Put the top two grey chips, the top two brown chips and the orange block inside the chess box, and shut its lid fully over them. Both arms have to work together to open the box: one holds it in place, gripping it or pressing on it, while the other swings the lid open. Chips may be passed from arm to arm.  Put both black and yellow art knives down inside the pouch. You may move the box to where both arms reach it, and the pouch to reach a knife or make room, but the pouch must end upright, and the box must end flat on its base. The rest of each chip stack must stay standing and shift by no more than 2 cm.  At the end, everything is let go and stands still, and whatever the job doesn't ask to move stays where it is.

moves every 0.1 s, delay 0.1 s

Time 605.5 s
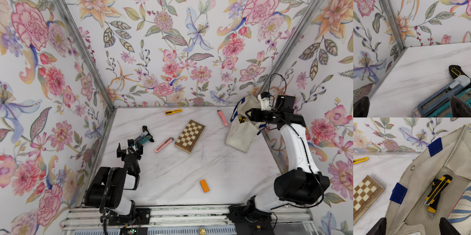C551 R600650385476565572597514519066 L430689360466515593592528529096

R442507518502480480508
R442514520501481482506
R443524523499481486507
R443529522498482488505
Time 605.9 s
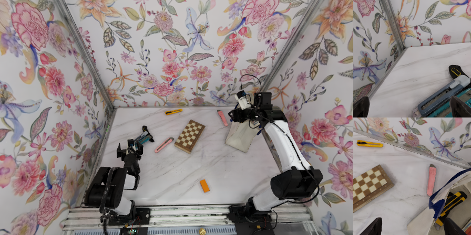C551 R581653388472568568592498540075 L430689360466515593592528529096

R445533522498482492506
R445535522498483494500
R446537523498483497500
R445538524498483499500
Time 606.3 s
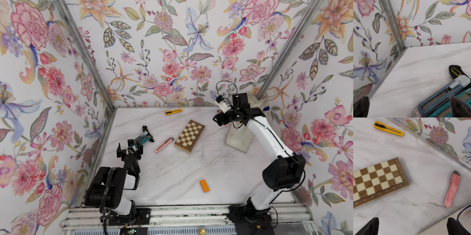C551 R560667391466576555580492560081 L430689360466515593592528529096

R444540523498483502500
R442542522497482504500
R441543520497482505500
R440544520498482506500
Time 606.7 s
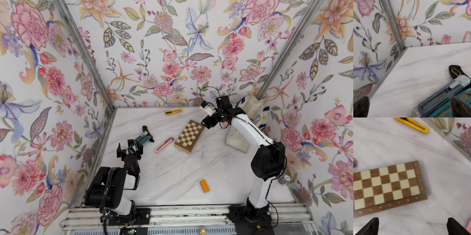C551 R543682396458580544568495573081 L430689360466515593592528529096

R440545518498482507500
R440546518498483508500
R457530514499488507500
R474515509500493506500
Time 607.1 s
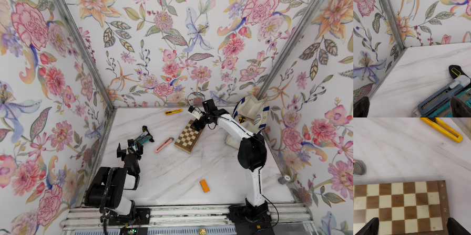C551 R529695399451580534557500582081 L430689360466515593592528529096

R488501506501496505500
R492494507502498505500
R493496507501498504500
R494497506501499504500
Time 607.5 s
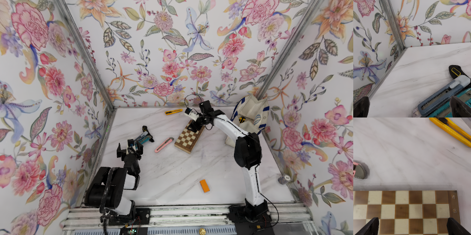C551 R525697399448579532553501585081 L430689360466515593592528529096

R495500505500499503500
R497507502
R499509500
R500506500
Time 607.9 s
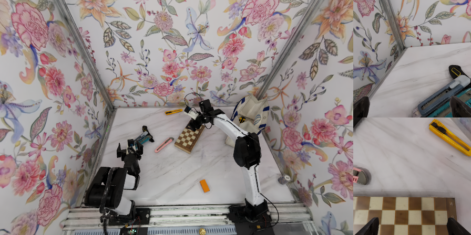C551 R523696400445577532552501586081 L430689360466515593592528529096

hold
hold
hold
R491508507500501501500
R481517514500501502500
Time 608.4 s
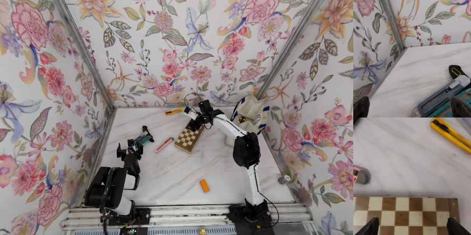C551 R523697401445577532552502586081 L430689360466515593592528529096

R478522517
R473528516499501503500
R471528516500500504500
R477516513501501504500
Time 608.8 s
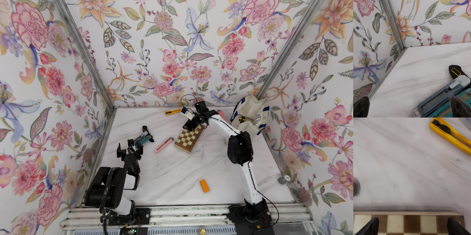C551 R517705406444577531552504585081 L430689360466515593592528529096

R484516510500501501500
R489517507499501499500
R492518505499501497500
R497526498496501495500
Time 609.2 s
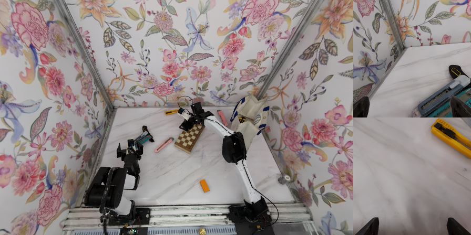C551 R512710411442575532552504585081 L430689360466515593592528529096

R502528492494501494500
R505526492494502494500
R507523492495502494500
R509524491494502494500
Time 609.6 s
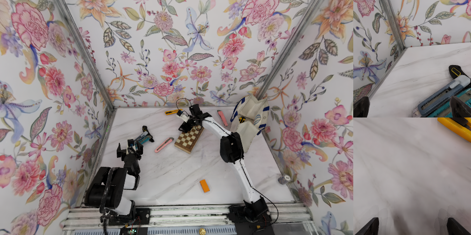C551 R511715409444577529552506585081 L430689360466515593592528529096

R510529489493502493500
R512534486491502492500
R512534487492502492500
R512534486492502492500
R515534478490501490500
R517534470488500488500
R521532462486500486500
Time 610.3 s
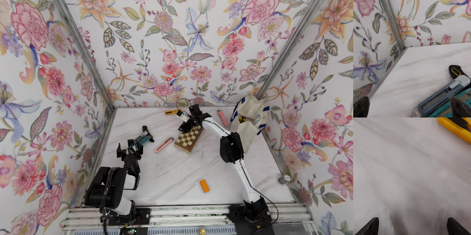C551 R511716410443577530551504586081 L430689360466515593592528529096

R524531454484499484500
R526529448484498482500
R526526446484497481500
R527523443484496480500
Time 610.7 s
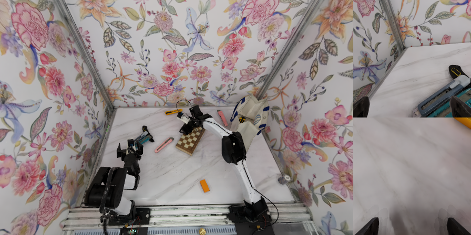C551 R514716403447581526550504586081 L430689360466515593592528529096

R528521443485495480500
R530519442486495479500
R532518442486495479500
R532515444487495480500
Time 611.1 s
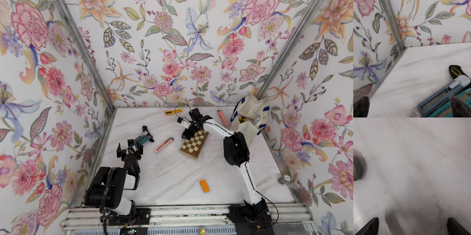C551 R518719392457588518546505588081 L430689360466515593592528529096

R530511450489496481500
R527506456491496483500
R522506465492498486500
R520506467492498488500
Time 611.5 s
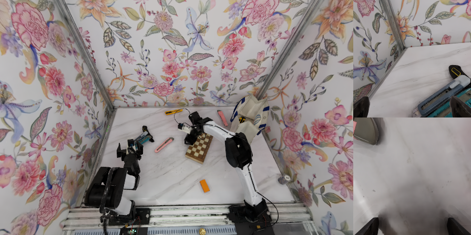C551 R521720384465593512544504590081 L430689360466515593592528529096

R520505469492498489500
R521505468492498489500
R520505468492498489500
R520505468492498489500
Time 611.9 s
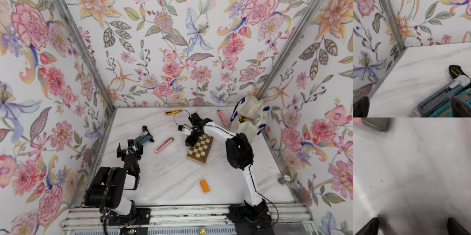C551 R523720381468594511542504590081 L430689360466515593592528529096

R519505469493498489500
R520505469493498490500
R519505470493499490500
R517505474493499491500
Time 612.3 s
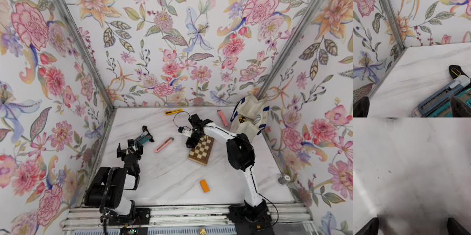C551 R524720378471595510541503591081 L430689360466515593592528529096

R516505477493500492500
R515504478493500492500
R515505478493500492500
R515505478493500492500
R515505478493500492500
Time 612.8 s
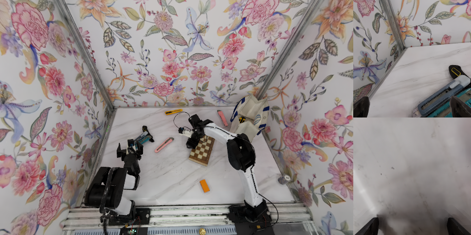C551 R525720377472596509541503591081 L430689360466515593592528529096

R514504480493500493500
R512504483494500494500
R509504488495500496500
R506504492496501498500
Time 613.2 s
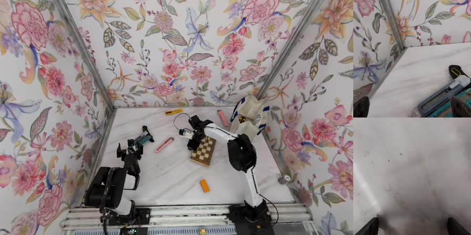C551 R527720373477597506540504591081 L430689360466515593592528529096

R504504495
R502504497
R502504497
R502504498
R502504498
R498489502500501501500 L505485500497501499500
R494475506501501501500 L510470501494502498500
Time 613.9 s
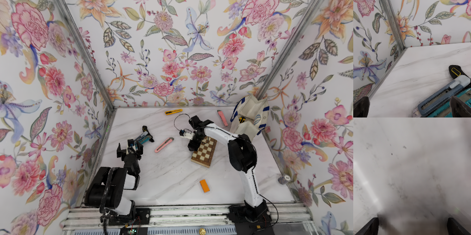C551 R528720372478597505540505591081 L430689360466517593592529528096

R492462508503501503500 L528475503484507493483
R489452515507501506500 L543496505473510490483
R495454513507511511486 L553534503458514488477
R502455508506522515486 L554557498450515488486
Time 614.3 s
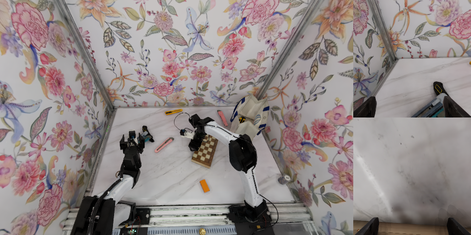C551 R530716369481598499543509590078 L440673363477519595596522519077

R509456503506530519479 L552557492451517488480
R514459503506535522486 L553549490454517486487
R516465506508537524479 L556542489457519484480
R513468509510537526486 L558536489459519483486
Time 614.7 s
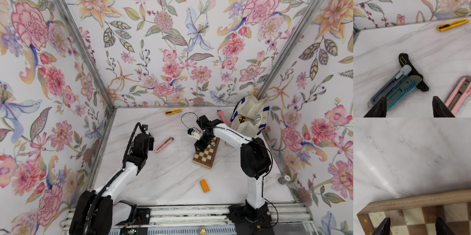C551 R539710361476597499565517574052 L458684368498558581599513493052

R510469512513537527479 L559532488460520482479
R508467515516536528486 L560528487461520482486
R508467518518536528480 L561525487462520481480
R509467520518535529487 L561523486462520480487
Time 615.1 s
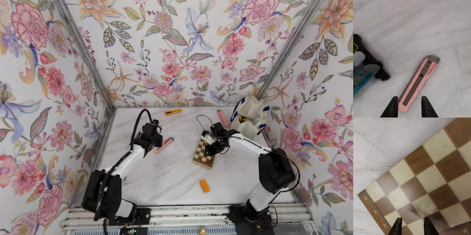C551 R552710351463592510587530539022 L477693371526582551595487471023

R510469523518535529486 L561522486462520480485
R511470525518534530492 L561520486462520479492
R511472526518533530495 L561520485463520478489
R511472528518532531500 L561519484463520477494
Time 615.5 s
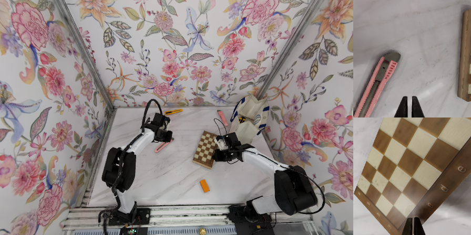C551 R561712345454585527589546505003 L496701375550585516583459463000

R512472531517531532496 L560518483464520475500
R513472534516529533500 L559517483464519474500
R514471536515528533500 L557515482465518472500
R515471537515526533500 L556513481465517470500
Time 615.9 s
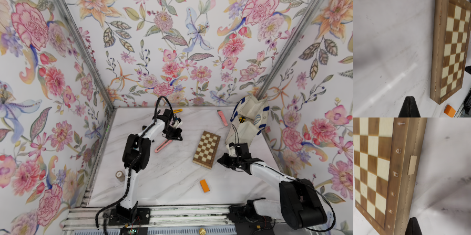C551 R569716343448575542571565472000 L516710377568571483564431466000

R507466537518517524500 L537505479473512477500
R500461537520508516500 L519497478480507485500
R495460536521501509500 L505488479486503492500
R495463532520499505500 L502484487491502494500
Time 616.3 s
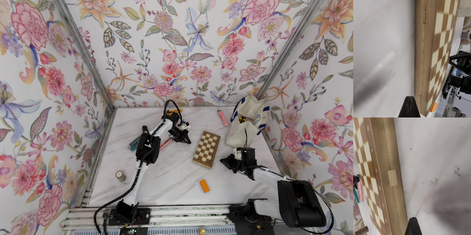C551 R572717344445566551554575461000 L526716374575555465549417474000

R496467529518499503500 L501487493494501496500
R497469527518499502500 L500490494495501497500
R498471526517498501500 L499496494495500498500
R499473523515499501500 L498501495495500499500
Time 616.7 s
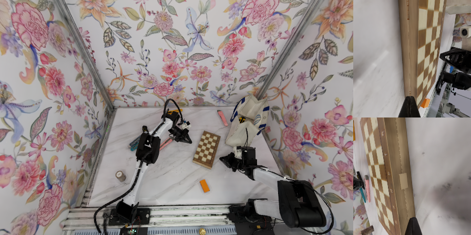C551 R571714347443562554551578465000 L527712372577551462544414476000

R499477520513499500500 L498503497497500500500
R500484515510499499500 L498504499
R501490509507500499500 L498505501
R501494505505500499500 L498505502
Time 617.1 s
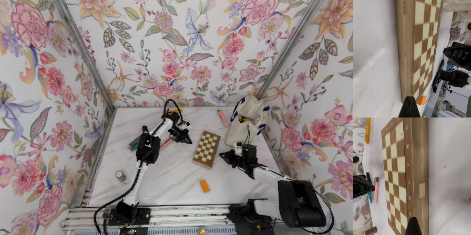C551 R571709351442556558550582472000 L527712371578549460544413478000

R501497502 L499503502
L499500502
R501502499
R501503498
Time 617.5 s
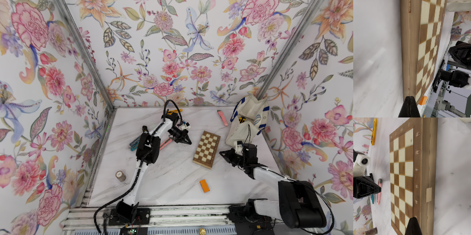C551 R571708352441554560551583475000 L527713371577549460544413479000

R501503498
R501503498
R501503498
R501503498
R501503498
R501503498
R501503498
R501503498
R500503498
R500502499
hold
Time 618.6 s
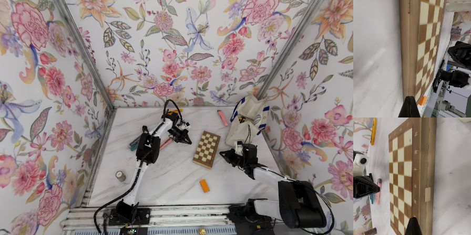C551 R571708352442554561551582475000 L527712372578549460544413479000

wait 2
R499510497498499501500 L505509496
R499520495 L511518492
R499528494 L514525487
R498528496499498501500 L517522486
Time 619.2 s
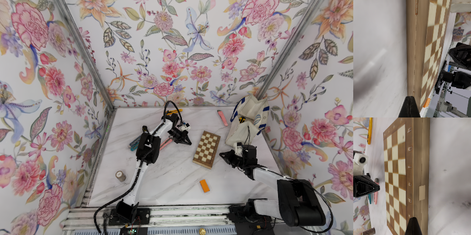C551 R571712350442556559551581472000 L527717371578549461545413479000

R498517501 L518511490
R496503507505498501500 L517499494503499498500
R493496509505498502500 L513493497503499498500
R491495509504498502500 L511493495
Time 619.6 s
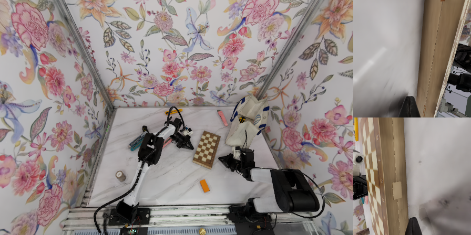C551 R571719349442557558551581471000 L531723367577549460544413479000

R489498508 L511493495
R487498507 L512493492
R489496508502499502500 L512492491
R491495509503499501500 L512492490500501500500
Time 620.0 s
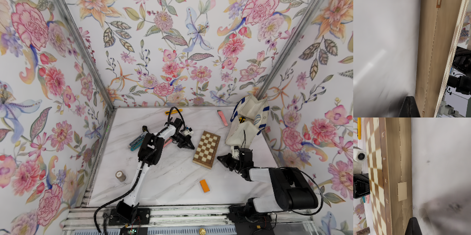C551 R568719349441557557551581472000 L533723368578549461544413479000

R492494510503499502500 L511492489
R492494509503499502500 L510491490499501500500
R492493509503499502500 L509491490499501499500
R492492509503498502500 L509491490
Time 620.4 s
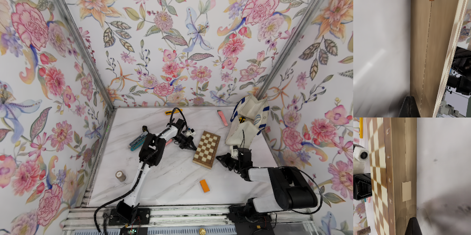C551 R567718350440556557551582474000 L536723366578549460544413479000

R494493509503499502500 L507491492
R495494509502499502500 L506491492
R495494508 L504491493
R495495507 L504491493
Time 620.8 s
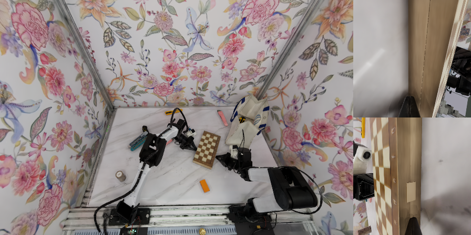C551 R567718350440555558551582475000 L536723366578548460543412479000

R495496507 L504491494
R496497505 L504491493
R497497503 L504491495
R496496503 L504492496
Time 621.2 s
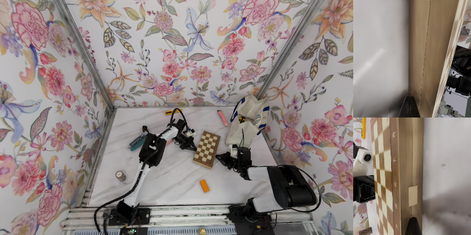C551 R567718351440555558550583474000 L536723365578549460544413480000

R497496502 L505492497
R497496502 L504494496
R497496502 L504494496
R497496501 L504495496
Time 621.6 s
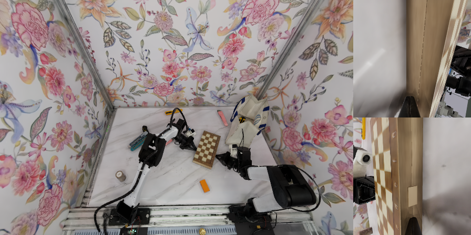C551 R566718351439555558550583474000 L536723365577549461545413479000

R497496501 L504496497500502498500
R497496501 L504496497
R497496501 L504496497
R507499498501500500500 L495496503500501499500
R514502495500501499500 L488496508500499500500
R517503494 L486496510
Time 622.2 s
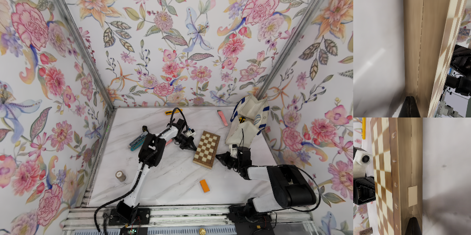C551 R567717351439554557550583475000 L536721365577549460545413479000

R514504493 L486500511
R512506493498503497500 L487502512
R510507493497503497500 L488504511502498502500
R510508493497503497500 L488506511502497503500
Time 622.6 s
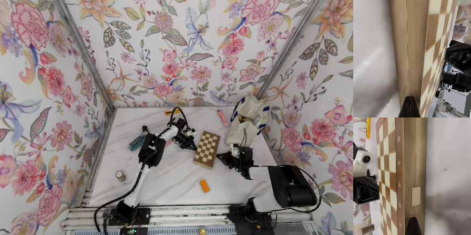C551 R568716352437552558549584477000 L536720364578547458542412479000

R508509494496504497500 L491507510501497503500
R505509495496504497500 L493507509501497503500
R502510496496504497500 L496507507501497503500
R501510498496504497500 L499507506501497503500
R500508499497504497500 L501507505501498502500
